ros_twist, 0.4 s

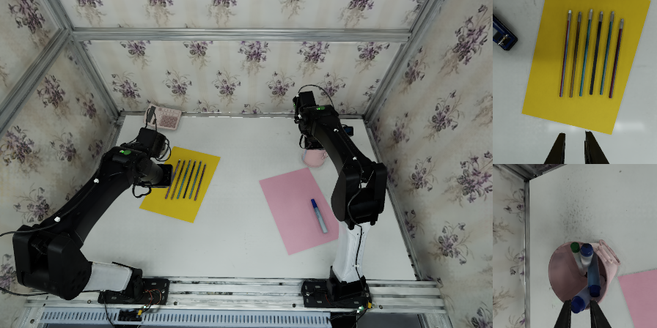R 476 -281 164, 41 -42 -81, -89 1 -46, 16. L 304 238 154, 36 0 -93, 0 -100 0, 15. Camera -118 -30 868, 57 0 -82, 1 -100 1

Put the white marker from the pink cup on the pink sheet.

right_twist: {linear: {x: 0.001, y: -0.001, z: -0.001}, angular: {x: -0.02, y: 0.01, z: 0.02}}
right_gripper: {position: 0.016}
left_twist: {linear: {x: 0.000, y: 0.000, z: 0.000}, angular: {x: 0.00, y: 0.00, z: 0.00}}
left_gripper: {position: 0.016}
